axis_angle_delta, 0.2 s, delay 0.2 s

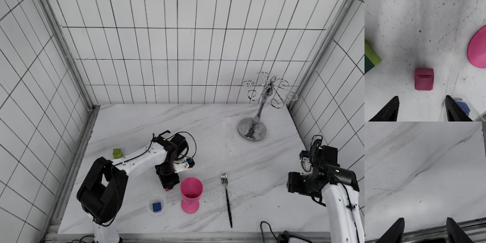R 196 -366 151, 32 -8 -95, -21 -98 1, 56. L 263 114 63, 0 0 -100, -91 -41 0, 58. Camera -130 60 897, 65 -1 -76, 0 -100 1

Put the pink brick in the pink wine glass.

right rotation: 0.34 0.93 0.14 0.1; gripper: 5.6
left position: 0.0 0.0 -0.4; rotation: 0.41 0.19 -0.89 0.9; gripper: 5.8
